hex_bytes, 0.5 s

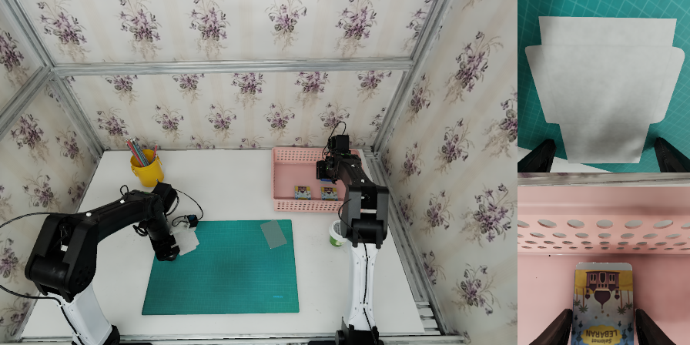R 261 855 718, 1 84 54, 100 1 -4, 56. L -297 863 419, 0 100 -1, 48 -1 -88, 86. Camera 881, 0 76 64, 100 0 0

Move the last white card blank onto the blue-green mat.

8008008008008008003048037FC8088167F680924F
